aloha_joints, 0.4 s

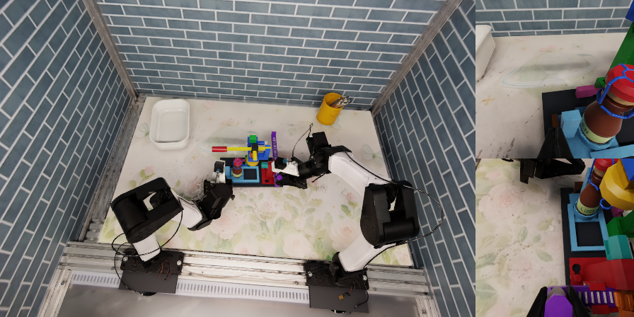R joints 15 100 64 -44 -44 -75, 293 -108 102, -5 70 -71, 100 7 0, 20. L joints -50 100 24 48 -43 -20, 318 105 71, 94 -6 -34, -6 -100 0, 2. Camera -107 35 911, 51 2 -86, 7 -100 2
[-0.877, 1.741, 0.422, 0.844, -0.749, -0.342, 0.02, 0.263, 1.738, 1.123, -0.776, -0.766, -1.310, 0.22]

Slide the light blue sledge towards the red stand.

[-0.850, 1.770, 0.435, 0.873, -0.720, -0.327, 0.02, 0.263, 1.738, 1.123, -0.776, -0.766, -1.310, 0.21]
